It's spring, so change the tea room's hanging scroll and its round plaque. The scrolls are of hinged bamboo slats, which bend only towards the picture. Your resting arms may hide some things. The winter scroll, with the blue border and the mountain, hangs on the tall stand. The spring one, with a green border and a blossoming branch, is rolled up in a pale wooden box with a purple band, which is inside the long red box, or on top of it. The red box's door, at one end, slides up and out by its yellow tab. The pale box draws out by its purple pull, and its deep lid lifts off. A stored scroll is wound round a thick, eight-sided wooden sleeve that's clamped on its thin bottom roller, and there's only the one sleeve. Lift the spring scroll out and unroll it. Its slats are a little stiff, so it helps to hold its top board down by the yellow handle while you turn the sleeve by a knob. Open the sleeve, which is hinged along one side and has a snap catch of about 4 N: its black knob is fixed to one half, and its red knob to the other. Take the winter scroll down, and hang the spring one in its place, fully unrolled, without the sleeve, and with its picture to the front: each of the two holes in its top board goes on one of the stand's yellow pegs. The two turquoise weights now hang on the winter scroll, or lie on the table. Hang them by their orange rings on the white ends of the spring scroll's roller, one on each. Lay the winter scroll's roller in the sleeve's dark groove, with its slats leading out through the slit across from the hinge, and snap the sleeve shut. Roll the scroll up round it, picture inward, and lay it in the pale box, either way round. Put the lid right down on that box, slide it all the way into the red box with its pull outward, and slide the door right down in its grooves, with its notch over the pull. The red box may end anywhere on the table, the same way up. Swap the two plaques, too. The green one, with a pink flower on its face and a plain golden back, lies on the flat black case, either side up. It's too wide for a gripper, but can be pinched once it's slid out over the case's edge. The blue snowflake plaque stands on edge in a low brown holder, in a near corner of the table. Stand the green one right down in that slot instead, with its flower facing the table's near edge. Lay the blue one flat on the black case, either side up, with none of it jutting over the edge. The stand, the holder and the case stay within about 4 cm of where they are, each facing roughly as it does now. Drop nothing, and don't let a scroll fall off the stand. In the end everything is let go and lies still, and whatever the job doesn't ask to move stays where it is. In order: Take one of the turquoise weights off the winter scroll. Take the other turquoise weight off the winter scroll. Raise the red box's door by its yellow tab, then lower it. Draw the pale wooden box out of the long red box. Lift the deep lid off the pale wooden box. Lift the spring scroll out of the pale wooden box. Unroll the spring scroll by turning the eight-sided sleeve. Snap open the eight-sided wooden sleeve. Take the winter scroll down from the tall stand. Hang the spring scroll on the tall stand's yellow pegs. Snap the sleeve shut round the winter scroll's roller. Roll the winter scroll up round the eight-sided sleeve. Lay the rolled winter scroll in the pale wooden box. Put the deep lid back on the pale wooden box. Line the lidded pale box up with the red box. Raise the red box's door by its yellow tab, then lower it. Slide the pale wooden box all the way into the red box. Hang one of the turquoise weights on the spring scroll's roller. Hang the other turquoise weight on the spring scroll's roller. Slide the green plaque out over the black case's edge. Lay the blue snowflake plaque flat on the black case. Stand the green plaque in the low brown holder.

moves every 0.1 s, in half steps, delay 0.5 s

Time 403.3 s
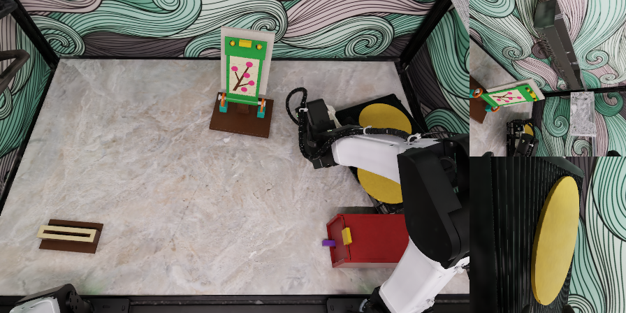C562 R581655350578542546536409522019 L431563331551526582536407508073

R483462437
R480460420499506506500
R482472408496510507500
R481484398492512507500
R481496394493516505500
R487502397495518503500
R491508406497518504500
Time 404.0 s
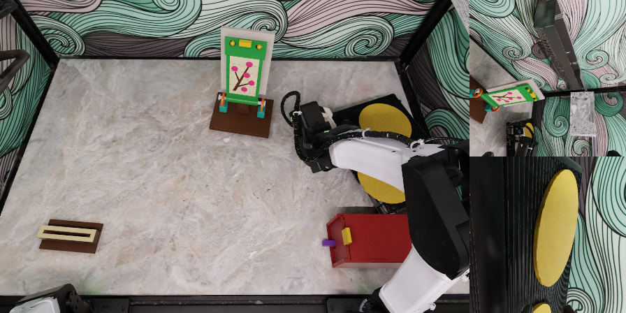C562 R577651345577543547538410521019 L431563331551526582536407508073

R501508429497516504500
R505516438496516501507
R506524444494516499507
R505528446493512496500
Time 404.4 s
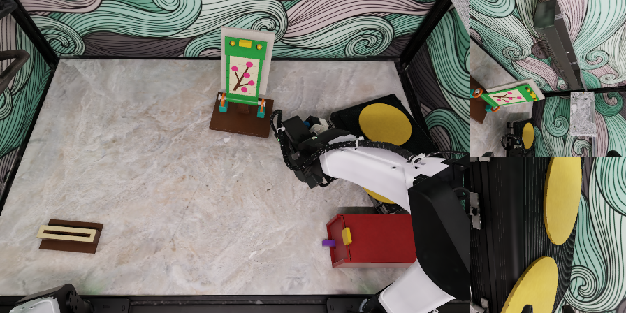C562 R572650334578545544540411521019 L431563331551526582536407508073

R504526450493512496500
R507520455493510496500
R511518455491510496500
R511518457491508496500
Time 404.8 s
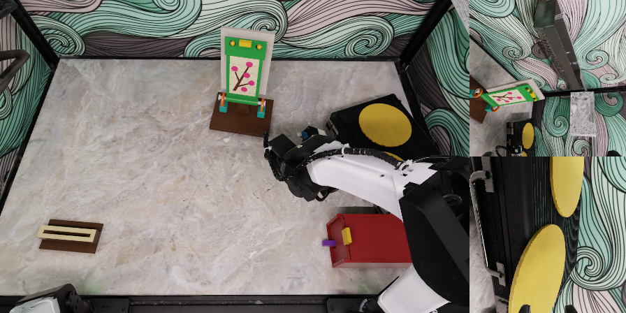C562 R569651325580545540542411516025 L431563331551526582536407508073

R513516458491508496500
R511518457489508494500
R514516460489508494500
R516512464487506495500
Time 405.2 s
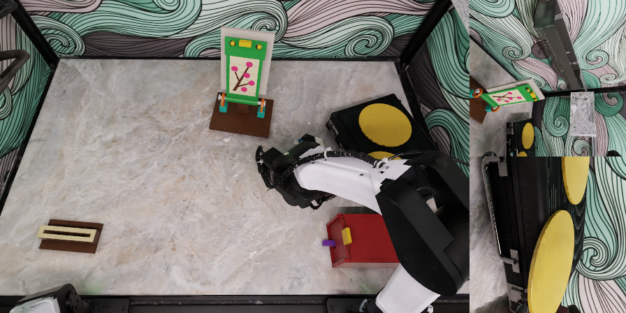C562 R568653322581543539542410513025 L431563331551526582536407508073

R517506469487506495500
R516504473487504495500
R516504473487504495500
R516504475487504495500
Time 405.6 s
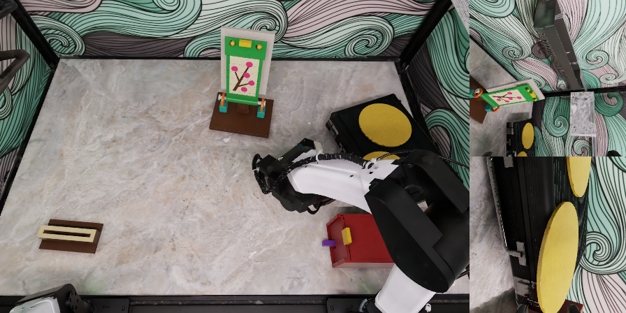C562 R567655319582542538541410511025 L431563331551526582536407508073

R513504478488504498500
R509502486492502498500
R504500491
R503498496
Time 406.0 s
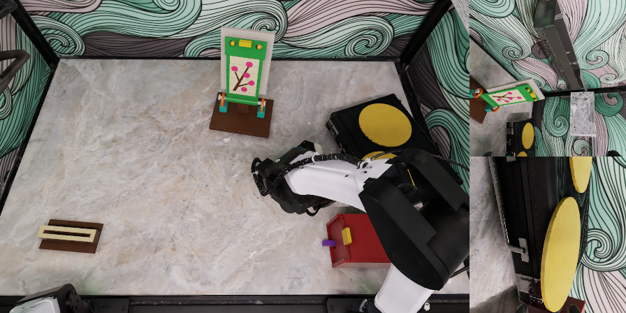C562 R567656318583542537541410511025 L431563331551526582536407508073

hold
hold
hold
hold
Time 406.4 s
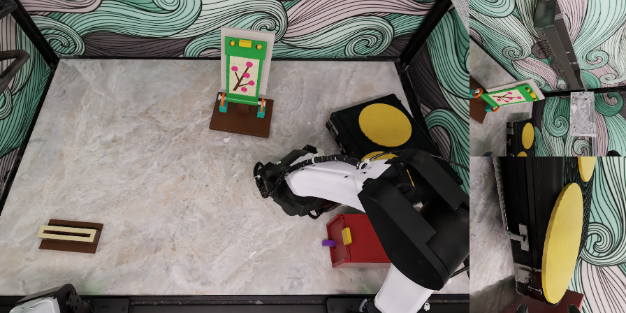C562 R569656315584543534540410515025 L431563331551526582536407508073

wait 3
R514508511
R530520521
R540524525
R539520529
R529512529506494499500
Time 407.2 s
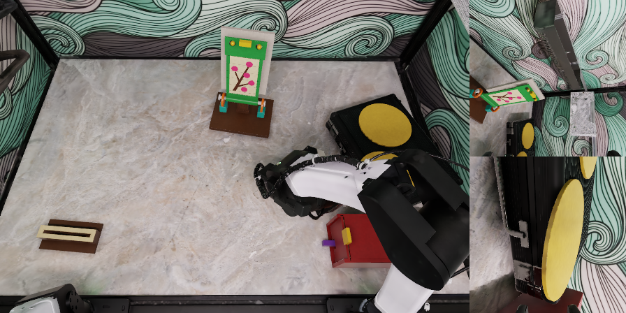C562 R569656315584543533540410515025 L431563331551526582536407508073

R525510528506494499500
R515504526507494497500
R506500522507494497500
R498496520509494498500
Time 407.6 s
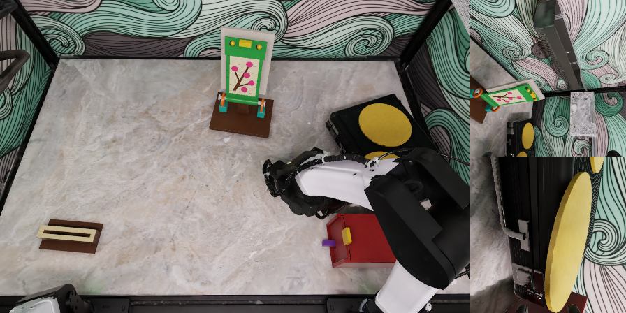C562 R575660316584544530541410517025 L431563331551526582536407508073

R499496516507496497500
R499494514507498497489
R499494512507498497489
R500496510507498497494
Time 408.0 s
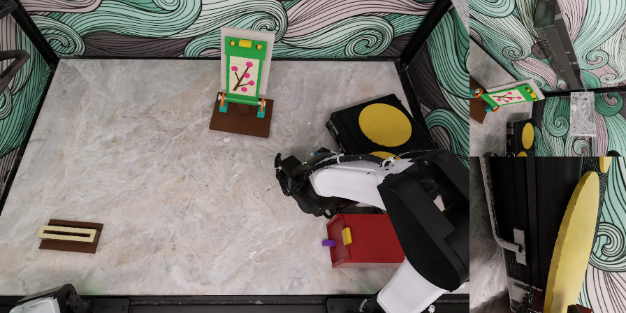C562 R578661317584545531541411517025 L431563331551526582536407508073

R500498508
R501498504
hold
R502486498
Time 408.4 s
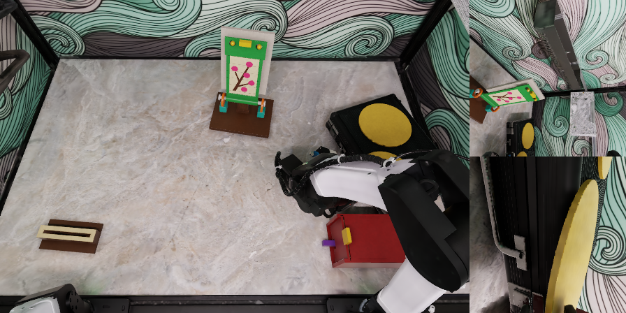C562 R578661318584544533541410517018 L431563331551526582536407508073

R504474499
R506460499
R506452499
R508450502496500499494
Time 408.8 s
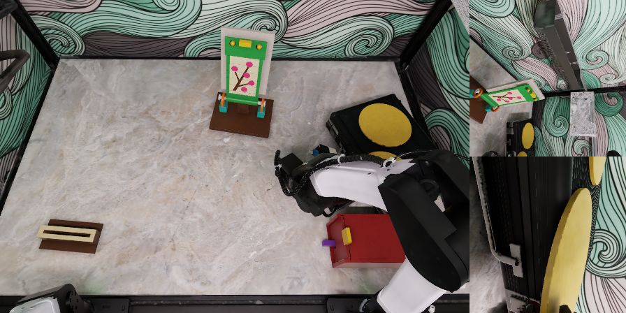C562 R578661319584543535540410515015 L431563331551526582536407508073

R507448504496500497494
R511450504496500497494
R513450507
R511462504496500497493
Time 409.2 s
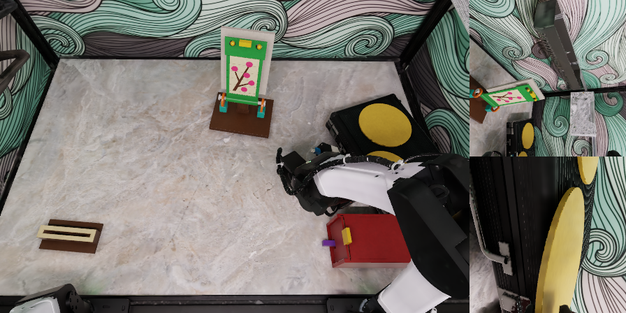C562 R579658319583543535541410514015 L431563331551526582536407508073

R505476503496500497494
R500488502496498499495
R496496501
R496496501
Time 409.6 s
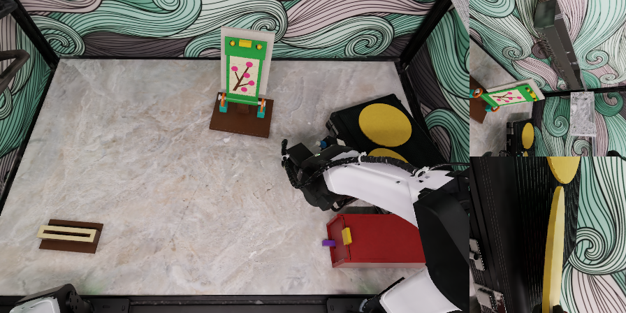C562 R580650320584543534541410514006 L431563331551526582536407508073

R496496501
R496496501
R496498501
hold
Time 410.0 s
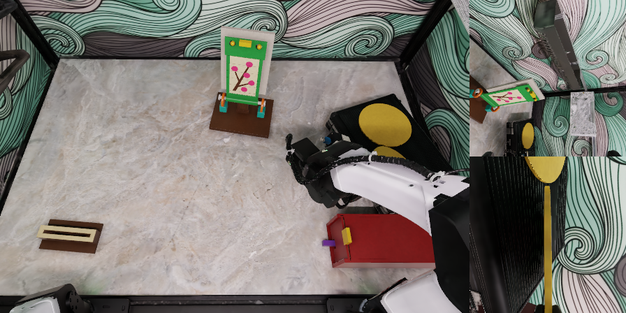C562 R582648320584541535538409515004 L431563331551526582536407508073

hold
hold
hold
R482476486499498504496
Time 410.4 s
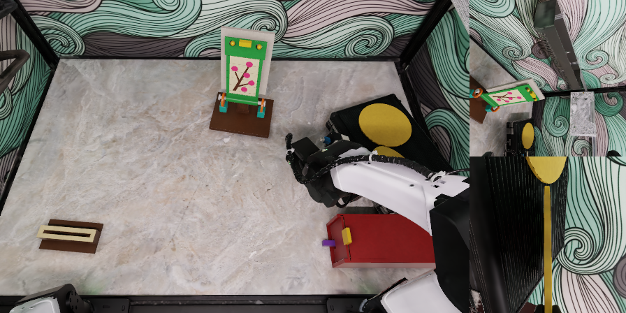C562 R581647320584542534539409515004 L431563331551526582536407508073

R467450473498494508497
R441452471497488514497
R426468474496484518497
R419490475490482518497
R445504480489488514497
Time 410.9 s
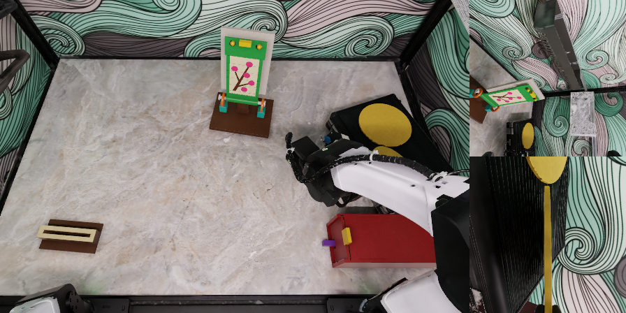C562 R581647320584543534540410516004 L431563331551526582536407508073

R443500482491488514497
R434496482492488517497
R418492483494482521497
R438496485494488517497
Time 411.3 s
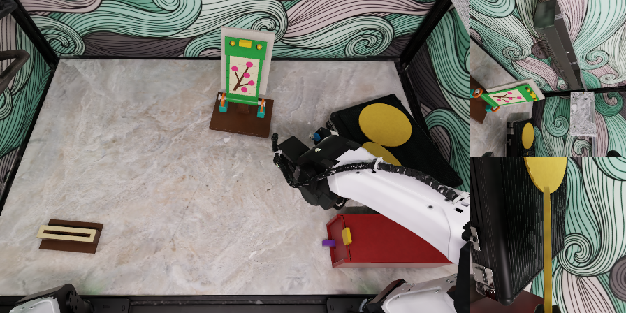C562 R569639317575550543546414521004 L431563331551526582536407508073

R442498484494488517497
R436496484492486517497
R417492485494482521497
R433494488494486517497
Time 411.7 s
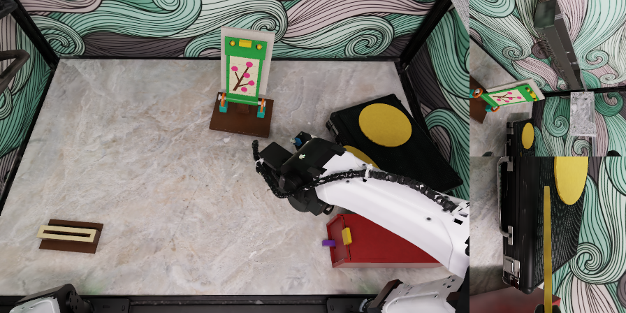C562 R559638316568557546550418528004 L431563331551526582536407508073

R435498486493486515497
R431500486489484514497
R413498484490478518497
R431504488491482512497
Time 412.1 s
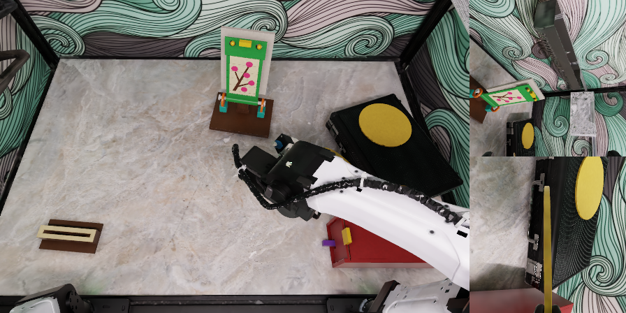C562 R546636314556565551555425535004 L431563331551526582536407508073

R429510489489482512497
R420510489489482514497
R402504490490478518497
R422506492493482515497
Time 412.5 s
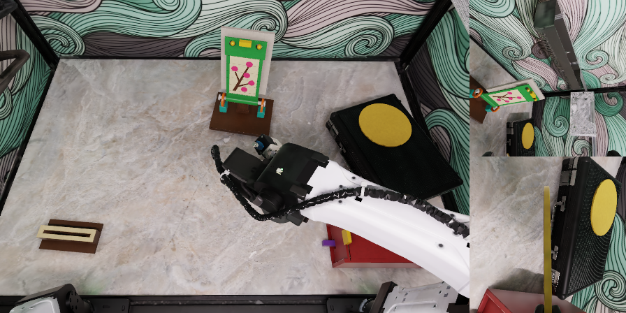C562 R535633312544572555560432542004 L431563331551526582536407508073

R420508491492482517497
R414508490492480517497
R396504488492478521497
R414506492494482517497
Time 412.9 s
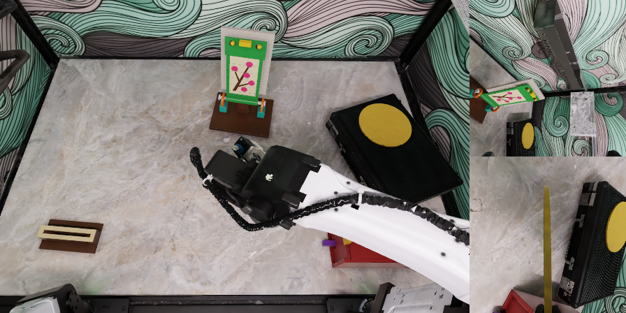C562 R525631309533577555560438550004 L431563331551526582536407508073

R414510492494482519497
R408512491494480519497
R390508489493476523497
R406508492494480519497
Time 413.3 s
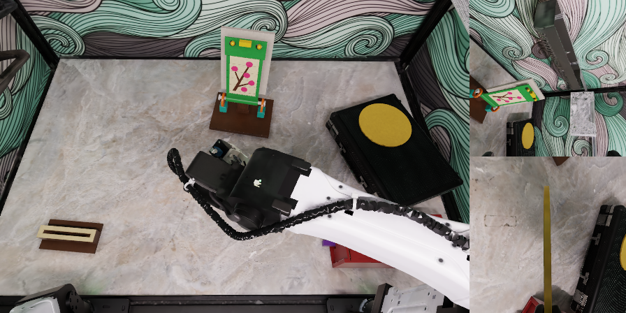C562 R514629307521581556560445558004 L431563331551526582536407508073

R406510492494480521497
R402512492493478523497
R384512488493476525497
R402512490495480522497
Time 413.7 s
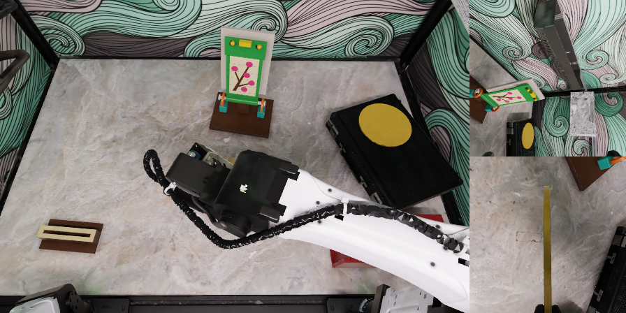C562 R503628305509583554558451565004 L431563331551526582536407508073

R398512489495478523497
R397512486495478525497
R379512485494474529496
R398512489495480525497
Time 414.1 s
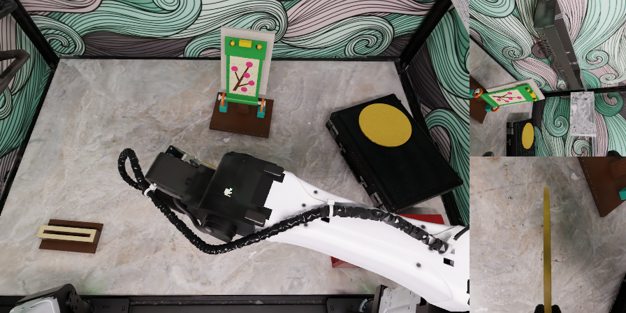C562 R492628303497585552556458572004 L431563331551526582536407508073

R396512488495478525497
R390510487494476527497
R375508484493472531497
R366510478493470535497
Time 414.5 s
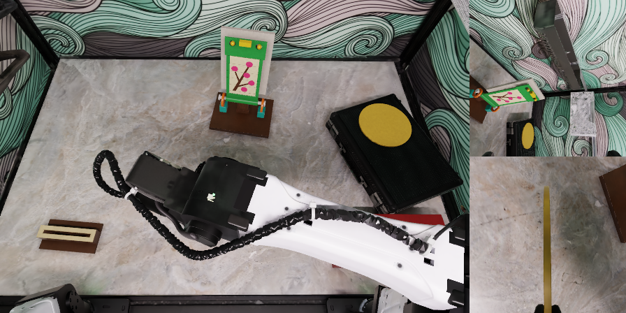C562 R481628301485586549552465578004 L431563331551526582536407508073

R364510478493470535497
R366506478493470535497
R364504478492470537497
R364502476494468540497
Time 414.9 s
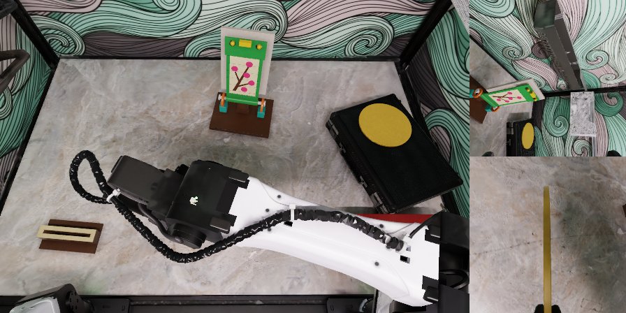C562 R471629300475586545548471583004 L431563331551526582536407508073

R366502474494468540497
R365502474494468540497
R363500471494468540497
R367498472494468540497
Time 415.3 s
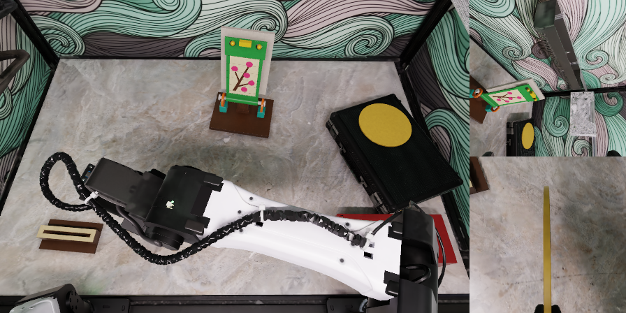C562 R457631297460584537540480589004 L431563331551526582536407508073

R371496473494468540497
R379496475494468538497
R388494477495472536497
R402492479495474534497
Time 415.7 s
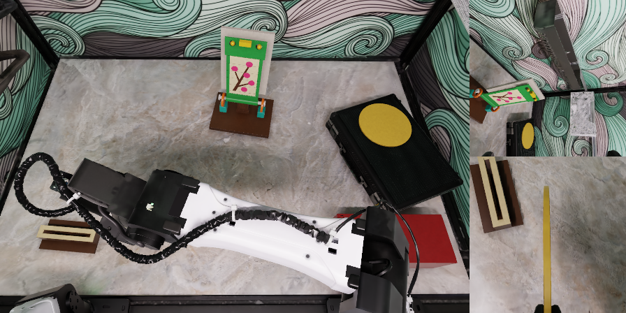C562 R441633294445579527529488595004 L431563331551526582536407508073

R422492482496480528497
R436500484497482526497
R445506489499486522497
R449514491500486520497
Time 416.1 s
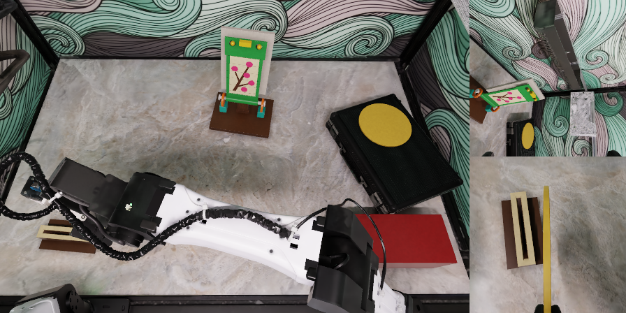C562 R427634292434573517519494598004 L431563331551526582536407508073

R454520494500488518497
R456524495498488518497
R460526496499490516497
R462530496499490516497
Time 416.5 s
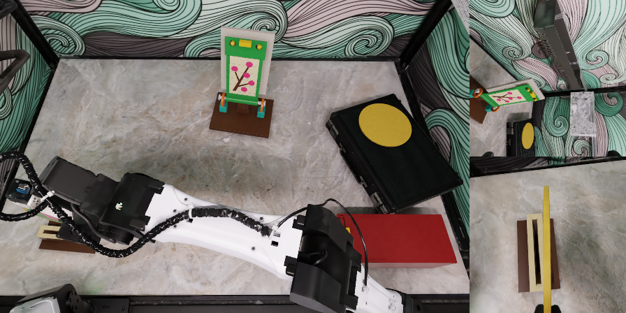C562 R421634290428569511514498599004 L431563331551526582536407508073

R464534495499490514497
R468530495498490512497
R471526494498492510497
R473520494500492510497
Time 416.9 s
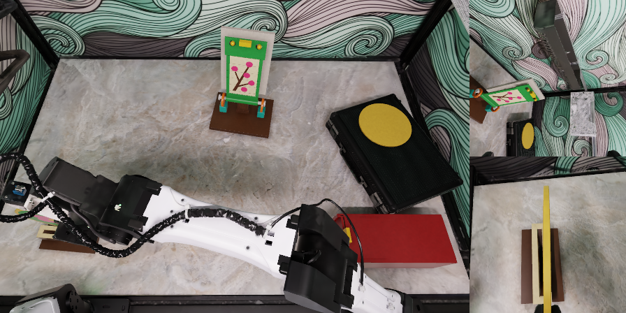C562 R418635290425566509511498599004 L431563331551526582536407508073

R472516496499494512497
R474514497499494512497
R474514497499494512497
R478516497500494508497
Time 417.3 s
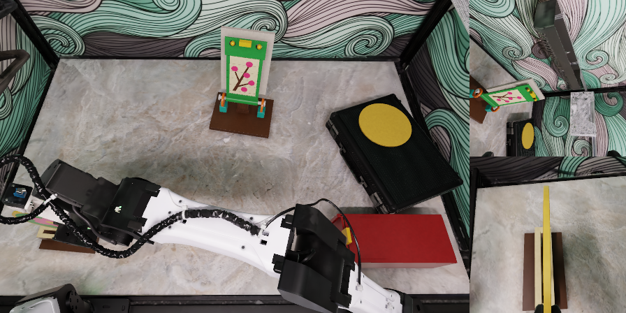C562 R417637289425565508509499600004 L431563331551526582536407508073

R482510498500496508497
R488498499501498506497
R492486500501500506497
R494484501
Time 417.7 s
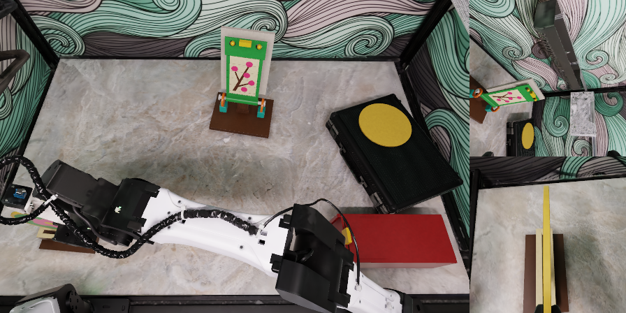C562 R416638289423564507508499600004 L431563331551526582536407508073

R498488502
R500492502
R500492502
R500492500
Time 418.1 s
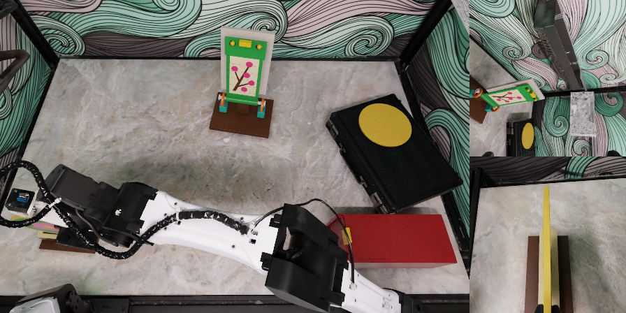C562 R414640288422563505506500600004 L431563331551526582536407508073

R500492500
R500494500
R500494502
R500494502
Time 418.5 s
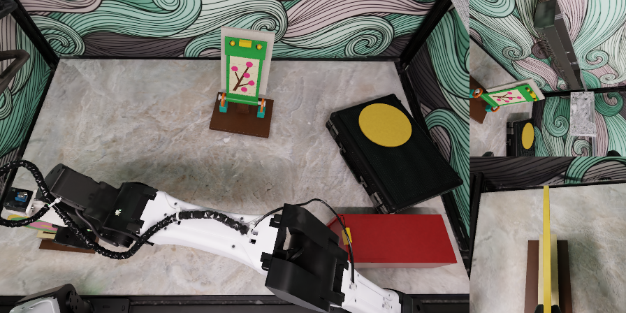C562 R414640289422562505506500600004 L431563331551526582536407508073

R500494502
hold
hold
hold
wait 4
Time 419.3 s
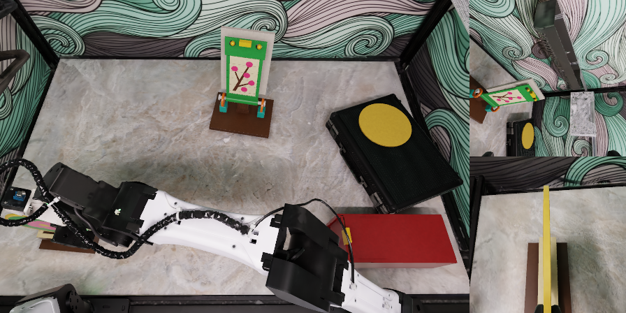C562 R414639289421561505506499600004 L431563331551526582536407508073

R500508500
R498520500
R498518500
R500518502
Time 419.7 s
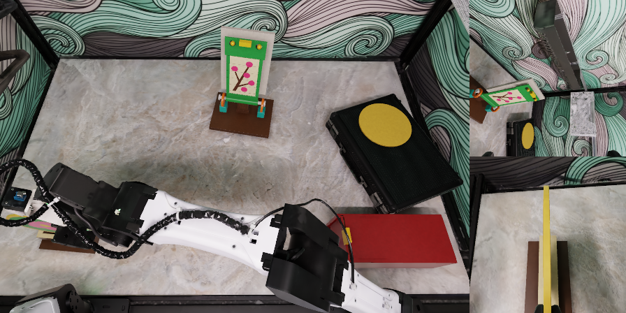C562 R414639289421562505506500600004 L431563331551526582536407508073

R500520502
R500520500
R500530500
R500538500
R502546500
R502544500
R500538500
R500536502
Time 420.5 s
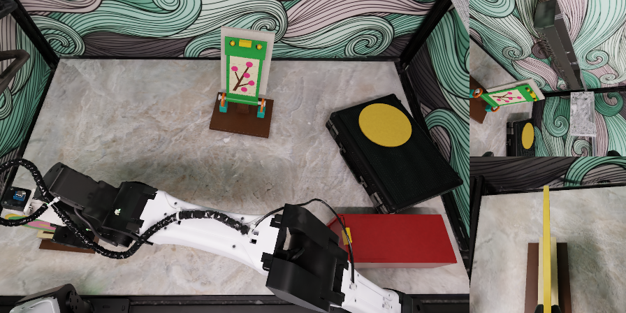C562 R414639289421561505506500600004 L431563331551526582536407508073

R498536502
R500542500
R500542500
R502538500
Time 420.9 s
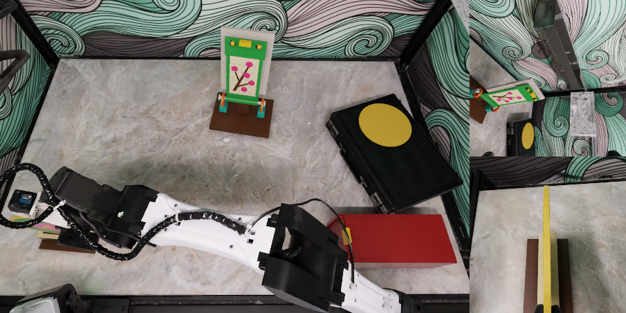C562 R414643289421561505507500600004 L431563331551526582536407508073

R502530500
R502524500
R502522498
R502524498
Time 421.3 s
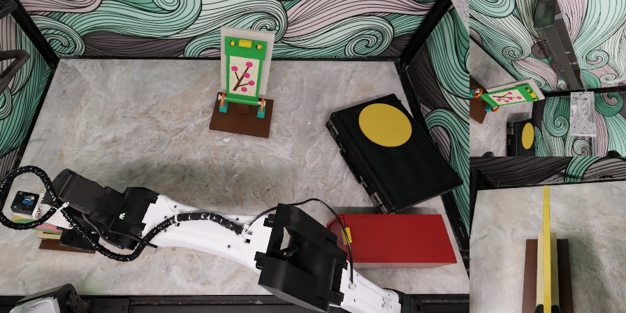C562 R414645289421561506507500600004 L431563331551526582536407508073

R502524498
R504522501
R502516500
R502512500
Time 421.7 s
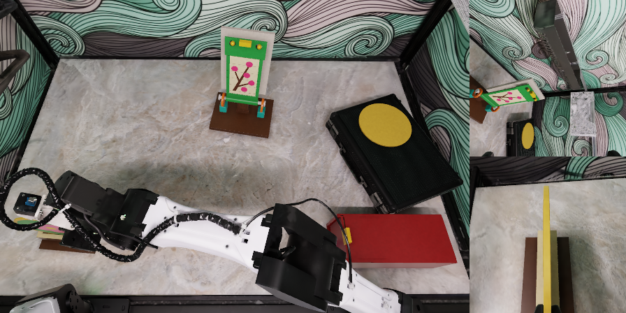C562 R413646289421561506507499600004 L431563331551526582536407508073

R502512498
R502512498
R502510498
R504510501
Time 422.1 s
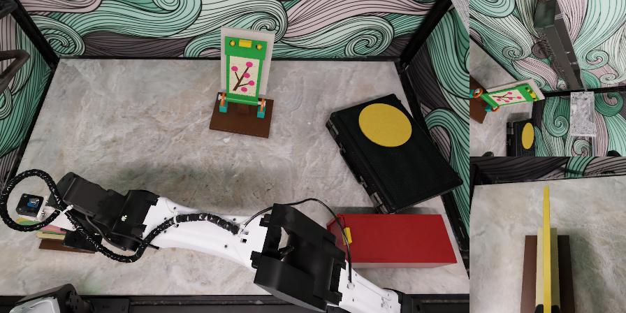C562 R414647289421561506507500600004 L431563331551526582536407508073

R504510501
R504510499
R502510498
R504510499
R504510499
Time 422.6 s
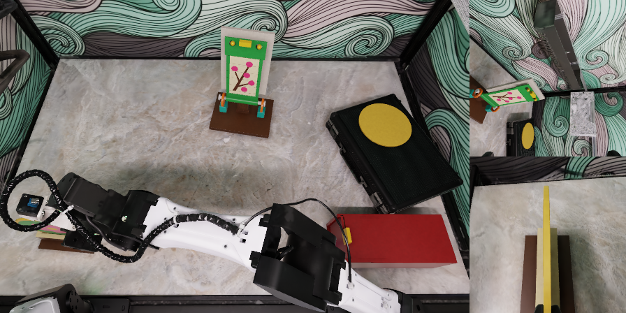C562 R413647289420560506507499600004 L431563331551526582536407508073

R504510499501500496526
R504510499501500496526
R504506499500500498519
R500490500
R496474501
R493470503503500507500
R516454501503500507500
R537438500503500507500
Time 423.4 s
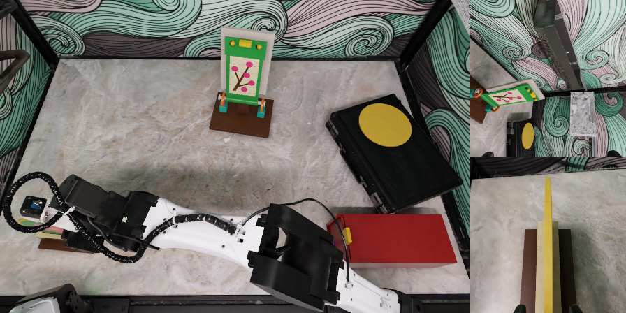C562 R414652289423563505507500600028 L431563331551526582536407508073

R556422495503498507500
R558394496504498511500
R536402503505498513500
R518428504504498511500
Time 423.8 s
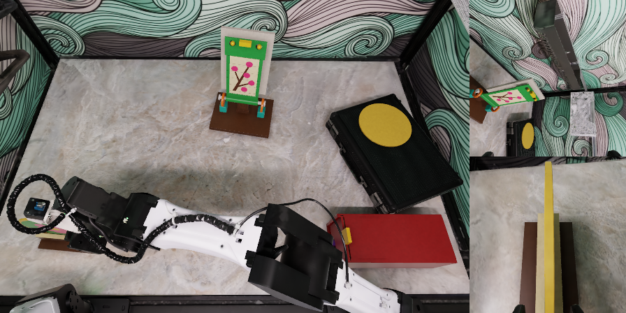C562 R415652289423564505507500600029 L431563331551526582536407508073

R506464501503498507500
R505484497
R505484497
R502480498
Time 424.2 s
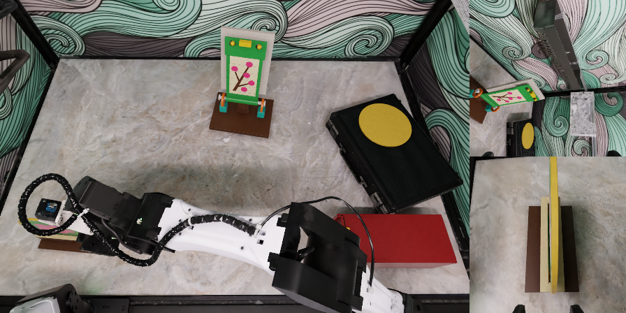C562 R424645288423564506508500600029 L431563331551526582536407508073

R500478498501498504500
R500476498501498506500
R500478498
R500484500
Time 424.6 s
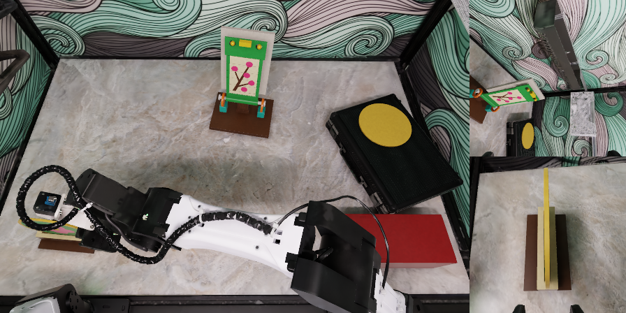C562 R424643288423563506508500600029 L431563331551526582536407508073

R498490502
hold
hold
hold
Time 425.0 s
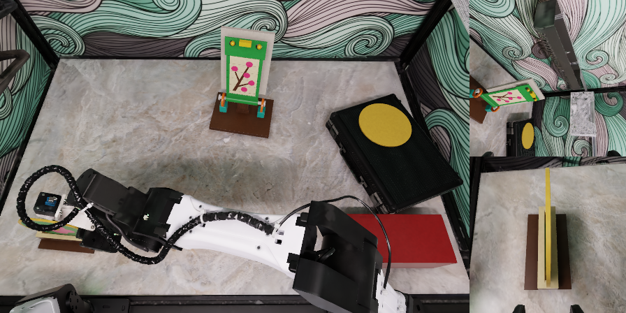C562 R425641288422563506507499600029 L431563331551526582536407508073

hold
R500504500
R500504500
hold
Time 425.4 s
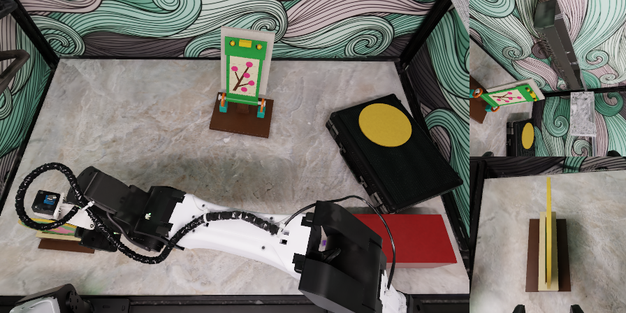C562 R425640288421561506507499600029 L431563331551526582536407508073

hold
hold
hold
hold
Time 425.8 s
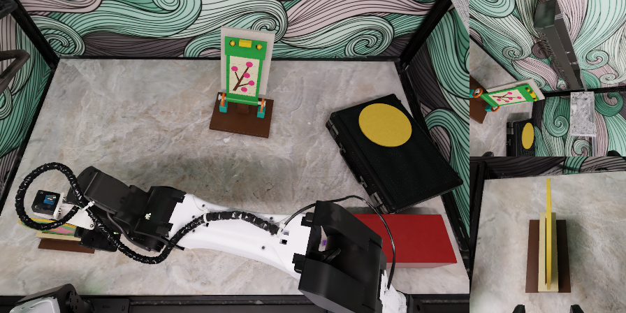C562 R425640288421561506507499600029 L431563331551526582536407508073

hold
hold
hold
hold
